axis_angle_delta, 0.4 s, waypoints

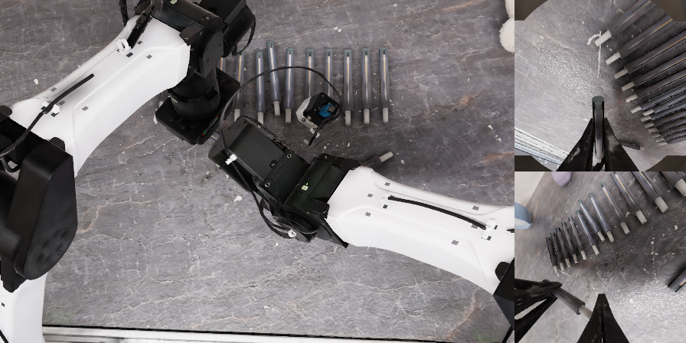R 295 -5 76, 58 14 -81, -42 -79 -44, 0. L 340 79 76, -3 -3 -100, 79 -61 -1, 13. Camera 6 13 838, 33 -1 -94, -2 -100 0

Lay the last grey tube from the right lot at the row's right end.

right position: -0.7 -11.9 -0.1; rotation: -0.57 0.06 0.82 40.6; gripper: 3.6
left position: 6.8 5.1 0.2; rotation: 0.11 -0.14 -0.98 24.1; gripper: 0.1
